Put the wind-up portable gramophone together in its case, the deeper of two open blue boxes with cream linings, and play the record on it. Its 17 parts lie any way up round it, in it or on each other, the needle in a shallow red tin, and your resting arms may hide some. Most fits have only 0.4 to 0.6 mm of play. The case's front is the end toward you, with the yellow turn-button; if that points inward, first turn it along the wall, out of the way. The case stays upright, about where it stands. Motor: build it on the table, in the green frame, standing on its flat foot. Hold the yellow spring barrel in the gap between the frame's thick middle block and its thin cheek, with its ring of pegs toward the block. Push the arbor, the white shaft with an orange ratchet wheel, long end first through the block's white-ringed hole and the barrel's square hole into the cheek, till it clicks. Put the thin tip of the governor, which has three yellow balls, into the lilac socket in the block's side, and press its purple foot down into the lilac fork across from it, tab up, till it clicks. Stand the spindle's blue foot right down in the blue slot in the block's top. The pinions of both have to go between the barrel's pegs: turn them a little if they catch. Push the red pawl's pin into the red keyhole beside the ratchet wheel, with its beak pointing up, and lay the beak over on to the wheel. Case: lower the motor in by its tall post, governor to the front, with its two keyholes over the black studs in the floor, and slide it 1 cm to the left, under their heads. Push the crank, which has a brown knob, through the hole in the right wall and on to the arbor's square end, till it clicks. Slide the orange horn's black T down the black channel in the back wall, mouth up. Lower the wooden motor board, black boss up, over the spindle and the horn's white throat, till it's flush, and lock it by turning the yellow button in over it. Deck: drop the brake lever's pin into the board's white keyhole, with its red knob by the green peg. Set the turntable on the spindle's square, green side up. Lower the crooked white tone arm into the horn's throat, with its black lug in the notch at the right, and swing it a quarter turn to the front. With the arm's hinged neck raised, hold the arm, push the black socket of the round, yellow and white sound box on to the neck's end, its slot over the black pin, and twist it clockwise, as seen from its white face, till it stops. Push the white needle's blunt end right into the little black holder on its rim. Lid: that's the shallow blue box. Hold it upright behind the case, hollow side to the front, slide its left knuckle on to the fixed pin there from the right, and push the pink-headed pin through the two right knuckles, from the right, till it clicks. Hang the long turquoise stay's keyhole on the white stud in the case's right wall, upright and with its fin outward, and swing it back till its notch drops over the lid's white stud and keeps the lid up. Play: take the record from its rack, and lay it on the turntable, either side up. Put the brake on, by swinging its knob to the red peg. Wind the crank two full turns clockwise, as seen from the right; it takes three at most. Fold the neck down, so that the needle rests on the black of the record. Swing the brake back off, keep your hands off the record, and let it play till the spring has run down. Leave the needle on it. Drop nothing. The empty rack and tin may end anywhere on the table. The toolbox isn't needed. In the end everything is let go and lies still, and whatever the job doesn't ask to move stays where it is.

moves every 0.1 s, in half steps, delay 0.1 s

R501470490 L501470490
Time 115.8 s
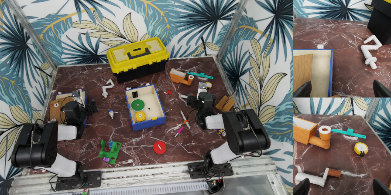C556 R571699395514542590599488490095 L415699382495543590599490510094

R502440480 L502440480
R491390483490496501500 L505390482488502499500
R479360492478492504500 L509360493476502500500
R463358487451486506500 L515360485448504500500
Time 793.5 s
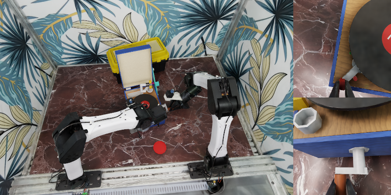C556 R528708373433568470474516595015 L485694350481587545590497544011

R472420522508504521490 L496534482483504507490
R471428532512504521490 L496534482483504507490
R470432546518504522490 L496534482483504507490
R471434562522504520490 L496534482483504507490
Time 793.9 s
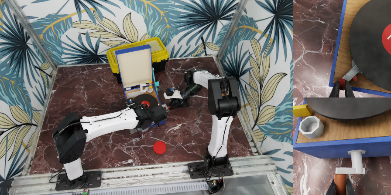C556 R527705374433568470473516595015 L485694350481587545590497544011

R470444568524504520490 L496534482483504507490
R472452572527504518490 L496534482483504507490
R476468570523504516490 L496534482483504507490
R478478576523504514490 L496534482483504507490
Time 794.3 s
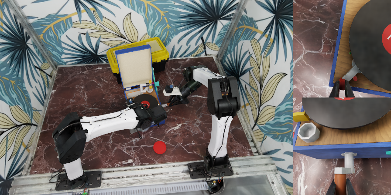C556 R527702377434569471472514595015 L485694350481587545589497544011

R478494593531504513490 L496534482483504507490
R479512609537504509490 L496534482483504507490
R480526617544504508490 L496534482483504507490
R482540625548504506490 L496534482483504507490
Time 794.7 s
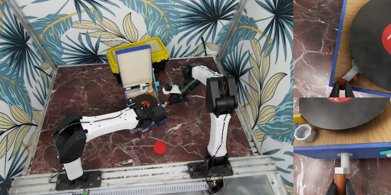C556 R526702380434569469472515595015 L485694350481587545589497545011

R489556607542504501490 L496534482483504507490
R494566592534504497490 L496534482483504507490
R500568574527502492490 L496534482483504507490
R505564565523502490490 L496534482483504507490
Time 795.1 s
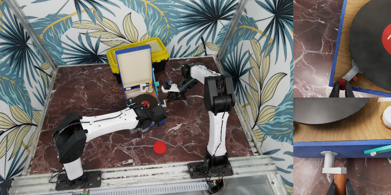C556 R524705385432569473472509595015 L485694350481587545589497545011

R508556553517502487490 L496534482483504507490
R510550545515502489490 L496534482483504507490
R511548539515502487490 L496534482483504507490
R513548533511502487490 L496534482483504507490
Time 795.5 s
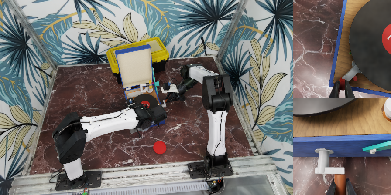C556 R524708386433569473471510595015 L485694350481587545589497545011

R516550529509502487490 L496534482483504507490
R516552523507502485490 L496534482483504507490
R516552523507502485490 L496534482483504507490
R516552523507502485490 L496534482483504507490
R516552523507502485490 L496534482483504507490
R516552523507502485490 L496534482483504507490
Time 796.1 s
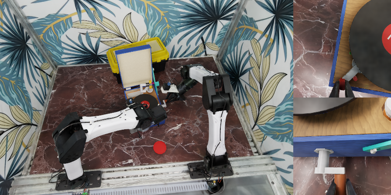C556 R524708386433569472472511595015 L485694350481587545589497545011

R516546523509500487490 L496534482483504507490
R516536525511500487490 L496534482483504507490
R514528527513500489490 L496534482483504507490
R514526529515500489490 L496534482483504507490
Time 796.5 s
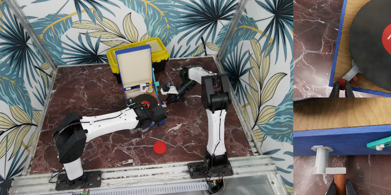C556 R524711385434569471472514595015 L485694350481587545589497545011

R514526529515500489490 L496534482483504507490
R514526529515500489490 L496534482483504507490
R514526529515500489490 L496534482483504507490
R508516521511500493490 L497524486488502505490
R503504512506500497490 L499512492494502503490
R501498506502500498490 L498506496496502502490
R498492502500500500490 L500500500500500500490
R498492502500500500514 L500500500500500500514
R498492502502500500514 L500500498500500500512
R498494502502500500512 L500500498498502500510
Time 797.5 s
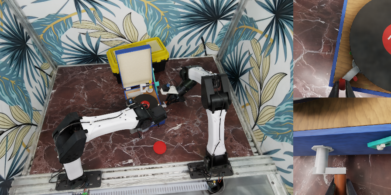C556 R525712385436570470472515595022 L485694350480587545589496546017

R494488505504500504500 L504496502
R489486507503500508500 L504494502
R487484509505500508500 L506494502
R487484511505500508500 L506494502
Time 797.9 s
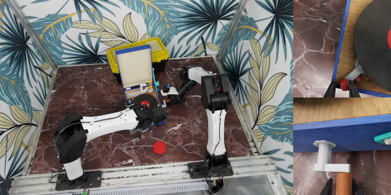C556 R526713384438572469472517595028 L484695349480587545588497546022

R487486511505500508500 L506494502
R499474516505502508500 L508480495
R512464519505502506500 L511466487
R530448525503504508500 L515446489505510492508
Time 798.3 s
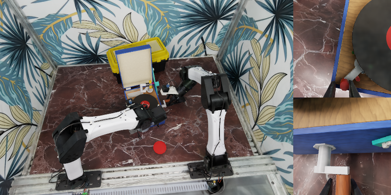C556 R525711385437571469472516595028 L484694350480587545589497545022

R546436524501506508500 L513432493511520487508
R552422520498526520500 L506428519522538476500
R551416514496542530500 L502428544531552466500
R536420505496542530500 L507436565537564463500
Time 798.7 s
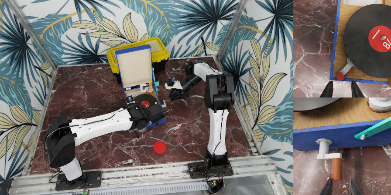C556 R531704389431567473478515596028 L485687349491586551593489535030

R521420512502536528500 L517438584542568459500
R507438517508524519500 L535438585546576456500
R501460512507514513500 L545432584548580454500
R501476510507508507500 L550428578552584450500
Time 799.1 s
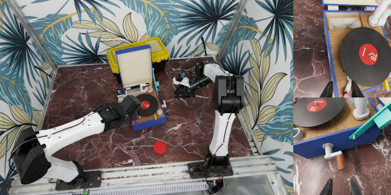C556 R535696389420558484492517598028 L479682360519577561595471507030

R503478508508504505500 L554424575554586448500
R503480508508504503500 L553428565557588447500
R503480506508504503500 L553428557559590445500
R503482506508504503500 L552440547561592445500
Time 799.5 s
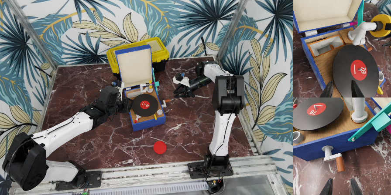C556 R534695390419557485493517598028 L478679372553559561584453472030

R504486504506502500500 L549454536561592447500
R504492504 L546456526563592447500
R504500502 L540450521567592445500
L533442517569590446500
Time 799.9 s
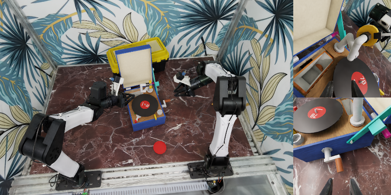C556 R534693390419557487494514599028 L480683381583535544556443440030

L525432518573588446500
L517426507568574453500
L511432491559562463500
L508440475546544478500
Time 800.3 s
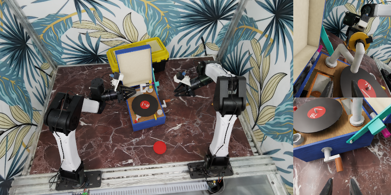C556 R535693390419557488495514599028 L482684389598505519519448417030

L504448470535530487500
L500460474525518494500
L500472482518512498500
L499480488512510497500
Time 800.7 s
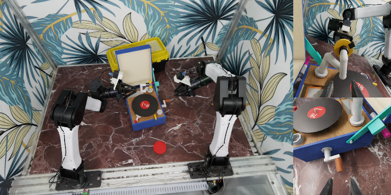C556 R535693390419557488495514599028 L483679387600496507504458409030

L499482492512508499500
L499486494510506499500
L498494498
R500504498
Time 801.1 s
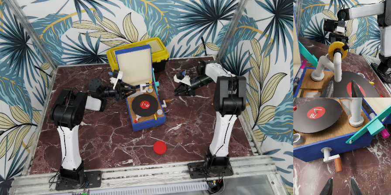C556 R535693390419557488495513599028 L483676386600495502500462407030

R500504498
hold
hold
L500504502
hold
L500504502
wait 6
L512498505500500498512
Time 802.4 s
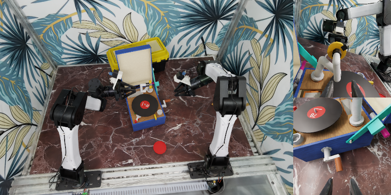C556 R535693390419557488495514599028 L483676385600495502500463407030

L521496510500500498512
L529496508500500498507
L534494505
L530496499
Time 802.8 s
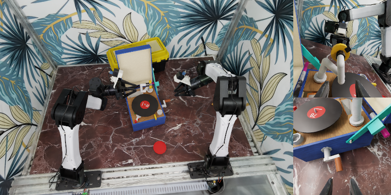C556 R535693390419557488495514599028 L484676388600494503500463407042

L530498499
L526500500
L528498500
L530500499
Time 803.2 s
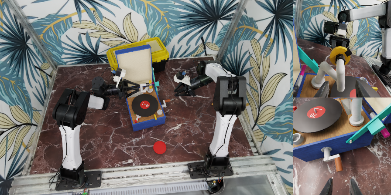C556 R535693390419557488495514599028 L487676388600494502500463407042

L530500497
L528500496
L524500498
L518500498
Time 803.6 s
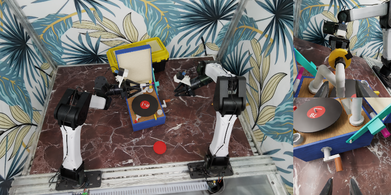C556 R535693390419557488495514599028 L490675388600494502500462407042

L514500497
L510500495
L510500495
L510500495
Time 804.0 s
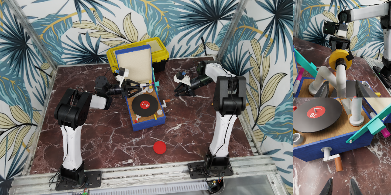C556 R535693390419557488495514599028 L491675388600494503500462407042

L510500495
L506500497
hold
hold
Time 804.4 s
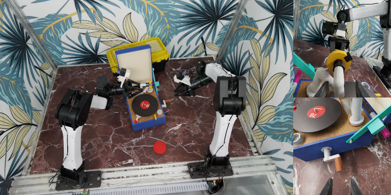C556 R535693390419557488495514599028 L492675388600494502500463407042

L500500500500500500472
L500500500500500500472
L500500500500500500485
hold
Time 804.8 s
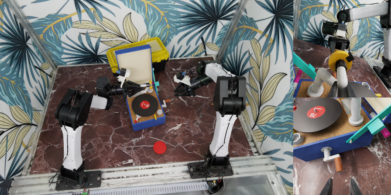C556 R535693390419557488495514599028 L492675388600494502500463407015

hold
hold
L500500500500500500486
L500500500500500500486
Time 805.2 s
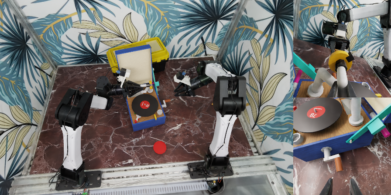C556 R535693390419557488495514599028 L492675388600494502500463407014

L500500498500502500489
L500500498500502500489
L500500498500502500489
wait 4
L500498494520500504490
L503498490540498507490
L505498486557496511490
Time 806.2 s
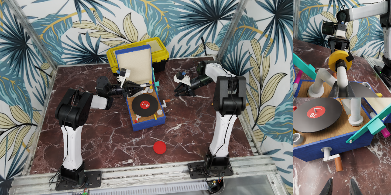C556 R535693390419557488495514599028 L492675387600494502500468405012

L505498482563494513490
L508500481567494516490
L508502479567494516490
L508502479569492518490
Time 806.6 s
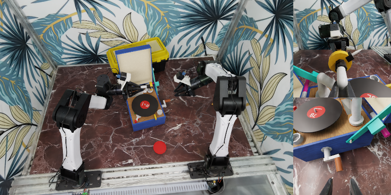C556 R535693390419557488495514599028 L493675385600499501501499400012

L508504479569492518490
L508504479571492518490
L506506480571492518490
L506508480571492518490
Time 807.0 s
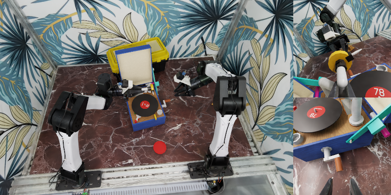C556 R535693390419557488495514599028 L494676382600505504502533405012

L506508480571492518490
L505510482571492518490
L505510482571492520490
L505512484571494520490
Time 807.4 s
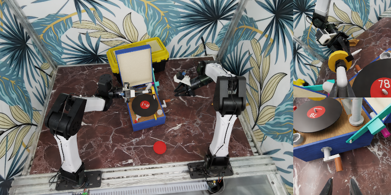C556 R535693390419557488495514599028 L495677380599509508500564423012

L503512484569494520490
L503514484569496520490
L501514484569496518490
L501514486563496517490
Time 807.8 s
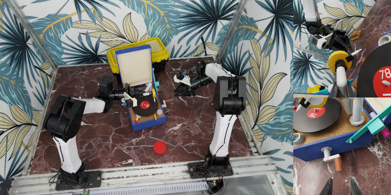C556 R535693390419557488495514599028 L496680379598513513495586450012

L501512488555496515490
L501510488543496514490
L499508490533496511490
L499506490527496510490
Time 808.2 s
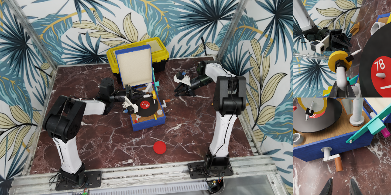C556 R535693390419557488495514599028 L496682378597514517490596475012

L499506490523496508490
L499506490521496508490
L499504490519496508490
L499502490513496507490
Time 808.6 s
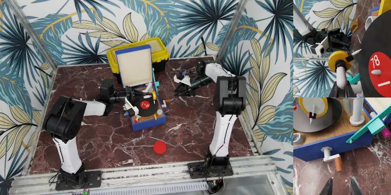C556 R535693390419557488495514599028 L496683378597515520488599488012

L499502490508498505490
L499500490
L499500490
L499500490
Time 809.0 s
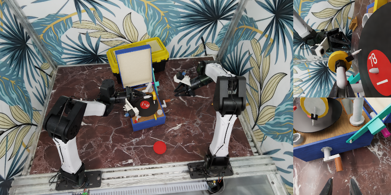C556 R535693390419557488495514599028 L496683378597515521486599494012

L499500490
L499500490
L497500494
L496498498
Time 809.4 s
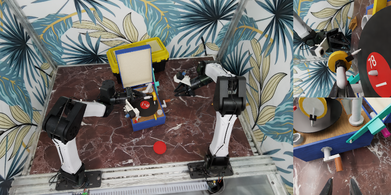C556 R535693390419557488495514599028 L496683377596515522486599494012

L496500500
L496500500
L496500500
hold
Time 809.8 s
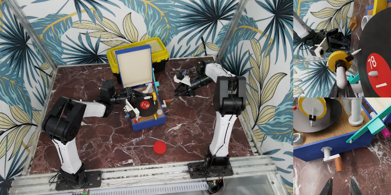C556 R535693390419557488495514599028 L496683377596516522485599493012

hold
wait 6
L500500498500500500514
L500500500500500500511
L500498502500500500509
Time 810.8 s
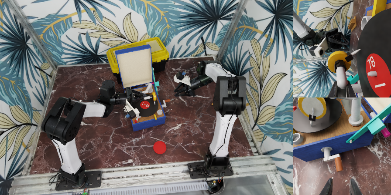C556 R535693390419557487495514599028 L496684377596517522485598492019

L503490508
L488484505506500499500
L472480502506500499500
L456474494501488492500
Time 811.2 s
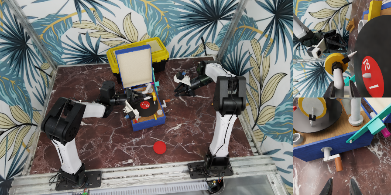C556 R535693390419557487495514599028 L495684376596518521484598490023

L445472487493478487500
L463474481478462478500
L483468489470448471500
L496462498465436467500
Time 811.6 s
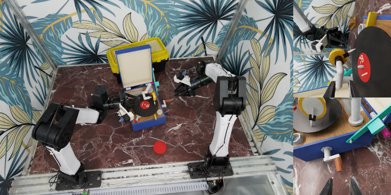C556 R535693390419557487495514599028 L488683371594516529490597479023

L502456500463430463500
L495452508463424459500
L487454513461418459500
L481458514459416458500
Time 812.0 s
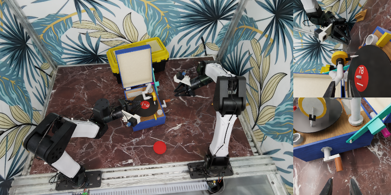C556 R535693390419557487495514599028 L491681364585514551509591459023

L477462512457414458500
L471474512453412458500
L465488509449412460500
L461502507445410463500
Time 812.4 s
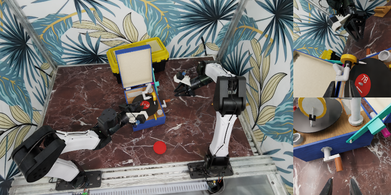C556 R535693390419557487495514599028 L493674360567514573539576449023

L461500507447410463500
L464496503451410462500
L462502497451410462500
L461514491451412464500
